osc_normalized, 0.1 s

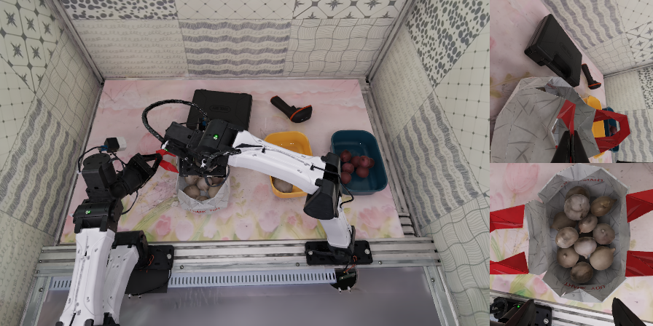R 192 105 223, 34 22 -92, 6 -98 -21, 68. L 229 230 217, 79 -48 -37, 4 -57 82, 4. Camera -188 4 925, 49 -3 -87, -3 -100 1

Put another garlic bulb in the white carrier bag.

[0.028, -0.176, -0.017, -0.003, 0.035, 0.108, -0.48, 0.000, 0.000, 0.000, 0.000, 0.000, 0.000, 1.00]
